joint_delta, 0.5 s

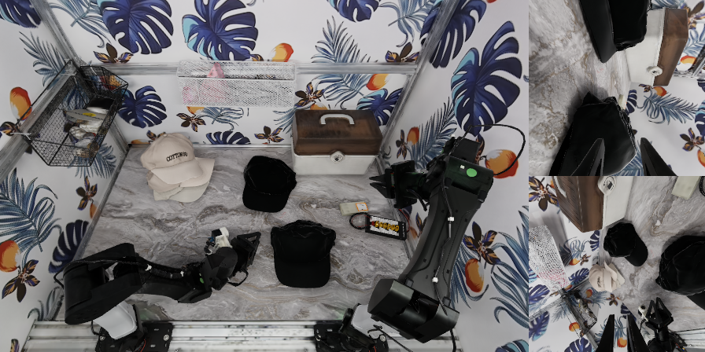R joints -30 83 104 -86 -45 49, 301 -342 341, 61 45 -65, -67 -15 -73, 12. L joints -64 95 30 47 -25 -100, 253 -34 105, 77 -57 -30, 26 -15 95, 35. Camera -118 -62 884, 63 0 -78, 0 -100 0

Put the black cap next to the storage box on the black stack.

R500500500500500500499 L739635584503796635501
